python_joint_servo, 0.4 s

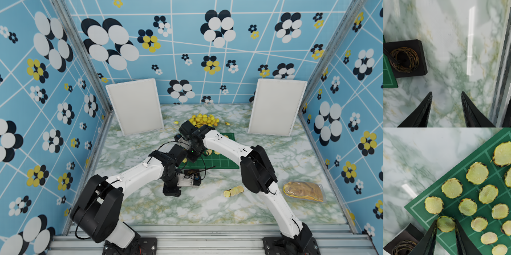R joints 44 141 124 -59 -2 -8, 382 70 28, 15 19 -97, 79 -62 0, 31. L joints -33 88 55 -50 10 59, 209 129 56, -2 -20 -98, -100 5 1, 51. Camera -114 62 882, 62 1 -78, 0 -100 -1
right.servo_j([0.771, 2.461, 2.161, -1.023, -0.031, -0.139])
right.gripper.move(0.031)
left.servo_j([-0.584, 1.530, 0.951, -0.881, 0.176, 1.022])
left.gripper.move(0.051)

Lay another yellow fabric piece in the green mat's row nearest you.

right.servo_j([0.772, 2.462, 2.167, -1.037, -0.029, -0.143])
right.gripper.move(0.021)
left.gripper.move(0.052)
